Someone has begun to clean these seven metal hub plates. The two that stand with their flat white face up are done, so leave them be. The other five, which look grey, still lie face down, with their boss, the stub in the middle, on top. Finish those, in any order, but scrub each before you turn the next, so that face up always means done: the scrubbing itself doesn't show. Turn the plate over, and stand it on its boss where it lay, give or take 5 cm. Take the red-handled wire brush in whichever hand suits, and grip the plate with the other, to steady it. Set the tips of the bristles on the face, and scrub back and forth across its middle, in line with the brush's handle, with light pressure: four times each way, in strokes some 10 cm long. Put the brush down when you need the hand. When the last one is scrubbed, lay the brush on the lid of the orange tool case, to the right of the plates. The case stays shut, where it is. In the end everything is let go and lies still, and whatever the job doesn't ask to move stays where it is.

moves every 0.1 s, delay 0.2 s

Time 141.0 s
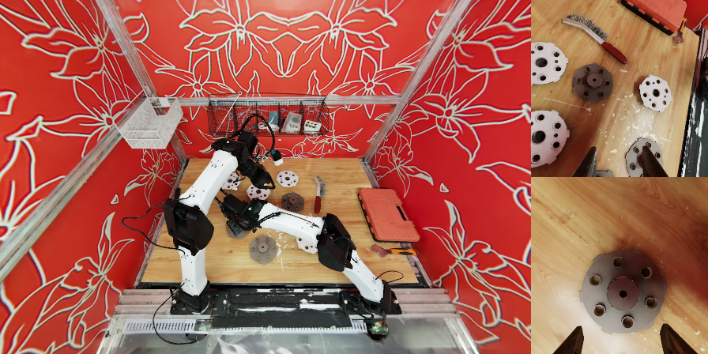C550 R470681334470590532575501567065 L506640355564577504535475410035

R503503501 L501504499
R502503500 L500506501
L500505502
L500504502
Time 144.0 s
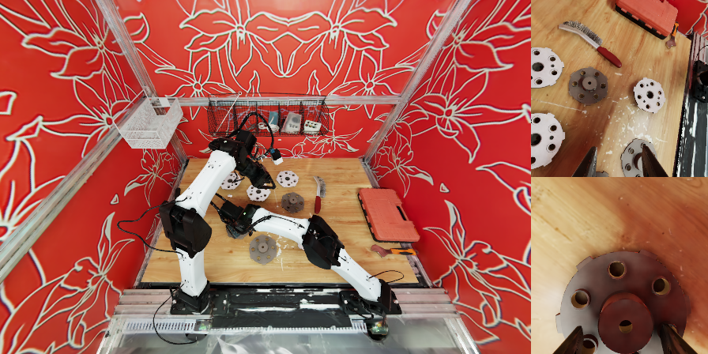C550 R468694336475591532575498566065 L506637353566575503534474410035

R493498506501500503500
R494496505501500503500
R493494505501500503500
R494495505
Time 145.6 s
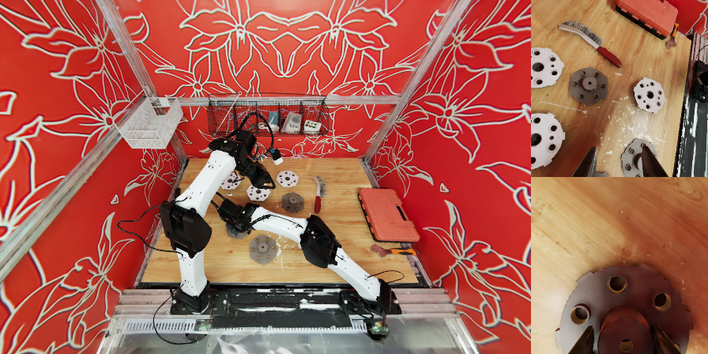C550 R465695339473590533575499566045 L506638353566575503534474410035

R500500499500500500460
R500500499500500500460
hold
hold
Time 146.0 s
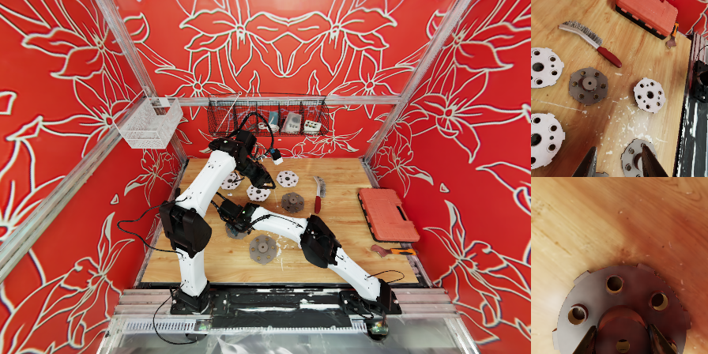C550 R466695339473590533575499566042 L506638353566575503534474410035

R500495499
R500490499
R501477499501499500490
R503463500
R509456502508497501490
R513449504514495502490
R523449506521492502490
R523442512528490505490
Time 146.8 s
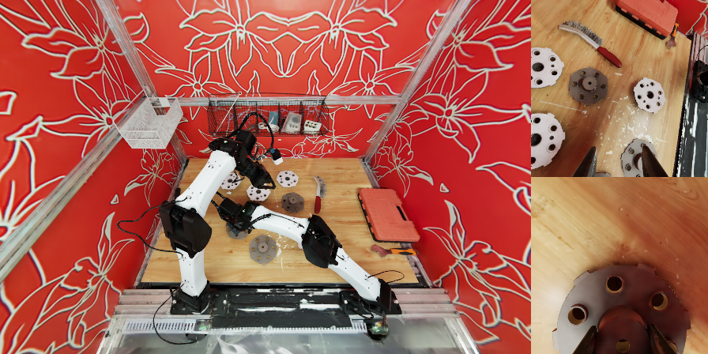C550 R468693337475592531574497568042 L506638353566575503534474410035

R520438518533489509490
R515437522535488510490
R513437524536488511490 L495500495
R513438524537488511490 L490500490
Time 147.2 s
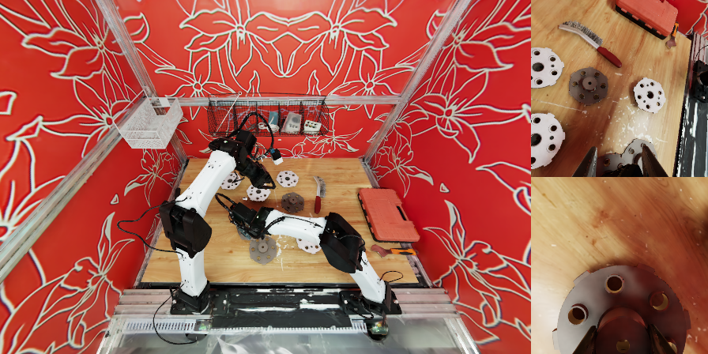C550 R481689335475587542565483574042 L506638353566575503534474410035

R515438523537489511490 L483498484
R517437524537490511490 L479491480503501499500
R516435525537490511490 L485488486505501498500
R517433524538490512490 L493488492505502498500
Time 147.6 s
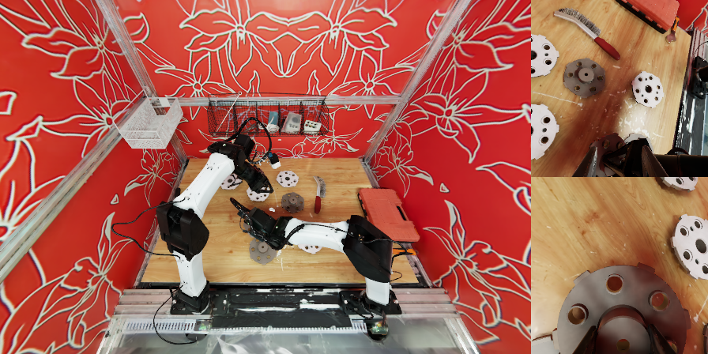C550 R490684336465575556552466578042 L503641350564576501535471411035

R517432523538490512490 L499492498504502498500
R518431521538489512490 L501496500502502498500
R517430519538489512490 L501497499
R517429516538488513490 L500497499
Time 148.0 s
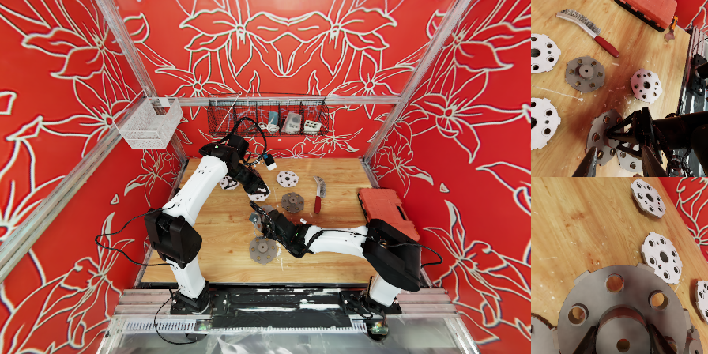C550 R500679339456560567542448574042 L500638348565576503535473410035

R515429514537487513490 L500497499
R512431511534488514490 L501496499
R507433509531489514490 L501497499
R504435506528490514490 L501497499
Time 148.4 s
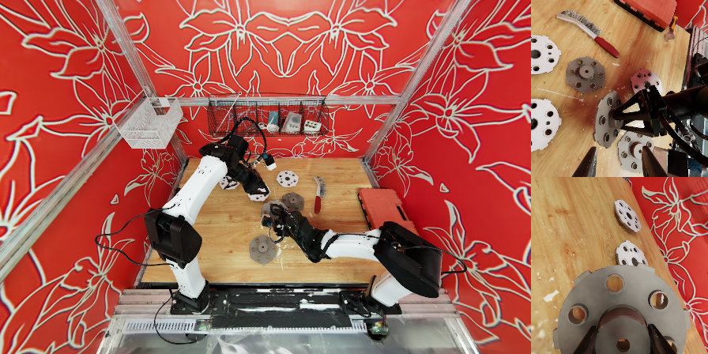C550 R510674343447543573534431564042 L500638348565576503534474410035

R503438504525491513490 L501497499
R503442503523493512490 L500498499
R503445503521494512490 L500498499
R503448502520495512490
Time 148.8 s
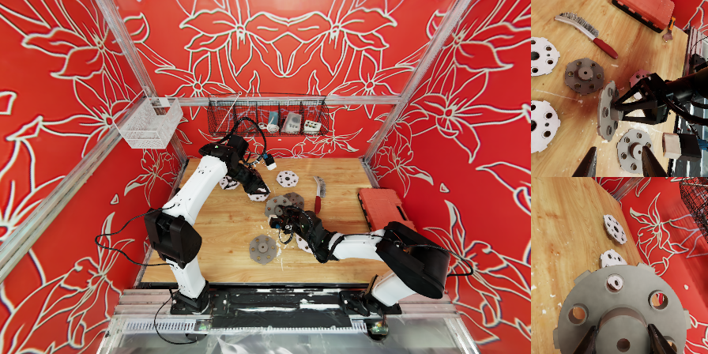C550 R514669345439530574530423556042 L500638347566575503534474410035

R502451502517496511490
R503452502517496511490
R504452502517496511490
R505453501517496511490
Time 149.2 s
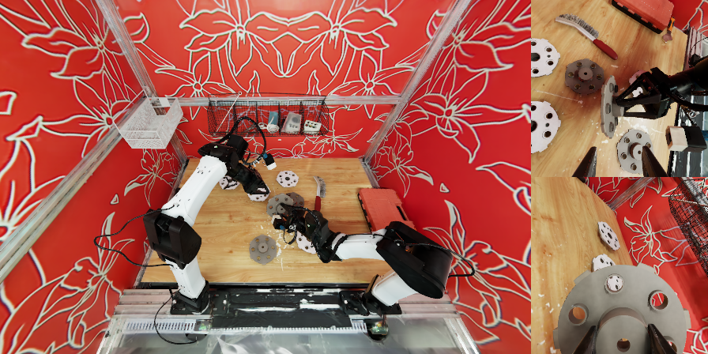C550 R515666345436523573528419551042 L500637347566575503533474409035

R502455500515497511490
R500456500513498511490
R498457500512499511490
R499458500512499510490
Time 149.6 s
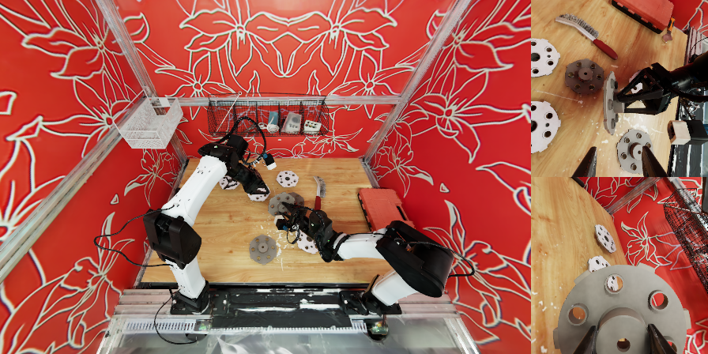C550 R517665346433520572527417548042 L500637347566575503533474409035

R500459501511500510490
R500459501511500510490
R500463501510500510490
R500472501508500507490
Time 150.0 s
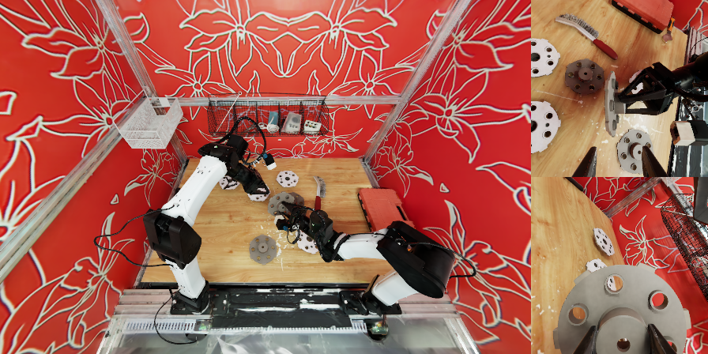C550 R516663346432517572528416547042 L500637347566575503533474409035

R500484501505500505490
R500493501502500502490
R500498501
hold
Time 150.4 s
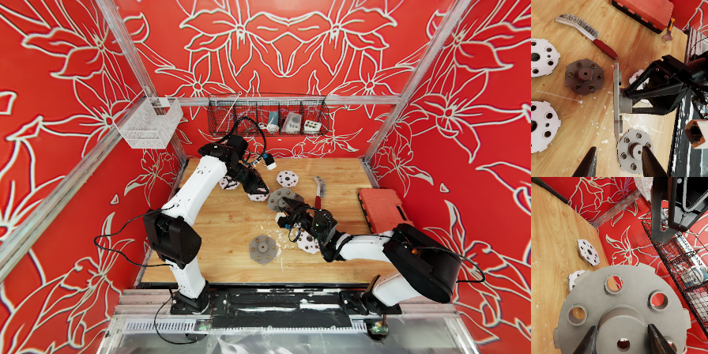C550 R516655346431507572534415540042 L500637347566575503533474409035

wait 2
L503505501
L505509501499499501500
L508513501
L510513502
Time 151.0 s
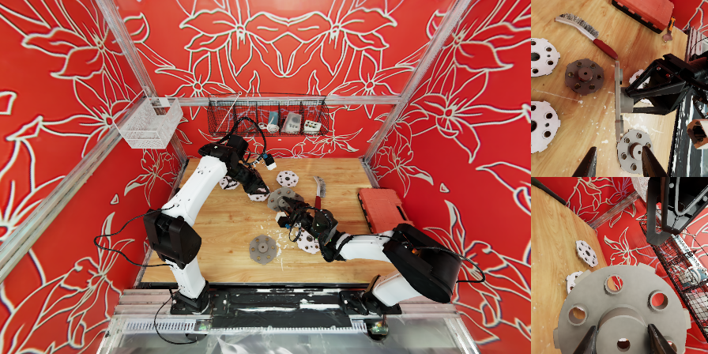C550 R516654346431506572535415540042 L500638347566575503534474410035

L511512502
L509509504502499502500
L507507505502499502500
L505505505502499502500
